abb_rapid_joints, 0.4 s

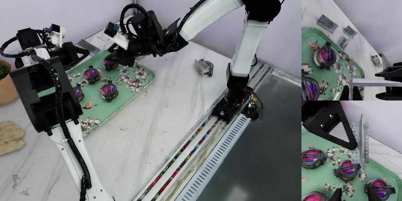R joints 29 92 47 20 4 -13, 404 -80 153, 83 39 -41, 51 -83 25, 33. L joints -19 138 115 -24 65 -4, 480 -28 150, -3 -95 -31, -67 -20 71, 2. Camera -127 331 648, 43 -51 -75, -76 -65 1
T_ROB_R: MoveAbsJ [28.9,91.6,46.8,20.5,4.3,-13.2], vmax, fine, tool0;
T_ROB_R: g_MoveTo 33.4;
T_ROB_L: MoveAbsJ [-19.5,138.1,114.8,-24.5,64.7,-3.9], vmax, fine, tool0;
T_ROB_L: g_MoveTo 2.2;

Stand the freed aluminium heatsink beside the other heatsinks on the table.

T_ROB_R: MoveAbsJ [28.4,92.3,49.2,24.5,3.0,-13.6], vmax, fine, tool0;
T_ROB_R: g_MoveTo 32.2;
T_ROB_L: g_MoveTo 0.0;
